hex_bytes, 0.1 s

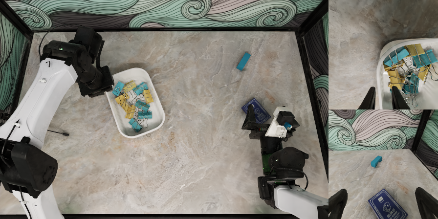R 315 629 199, 9 10 99, 100 -2 -8, 94. L -199 655 277, 11 99 7, 93 -13 34, 26. Camera 753, -1 95 30, 100 1 0

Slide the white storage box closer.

8008008008008008000007FD7FE8067FB7FF7F5BA1
